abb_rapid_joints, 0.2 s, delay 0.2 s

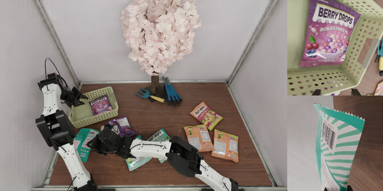R joints 70 140 110 4 -5 86, 218 345 103, 21 87 -45, -10 -44 -89, 16. L joints 24 127 123 -76 34 -22, 464 416 158, 36 -44 -82, 58 -58 57, 34. Camera -112 52 882, 64 2 -76, 0 -100 -2
T_ROB_R: MoveAbsJ [70.0,140.5,109.8,4.2,-5.3,86.2], vmax, fine, tool0;
T_ROB_R: g_MoveTo 16.5;
T_ROB_L: MoveAbsJ [23.9,126.8,123.3,-75.9,33.5,-22.4], vmax, fine, tool0;
T_ROB_L: g_MoveTo 33.6;

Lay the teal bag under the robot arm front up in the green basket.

T_ROB_R: MoveAbsJ [66.0,130.4,98.9,4.5,-7.2,65.5], vmax, fine, tool0;
T_ROB_R: g_MoveTo 0.0;
T_ROB_L: g_MoveTo 34.1;
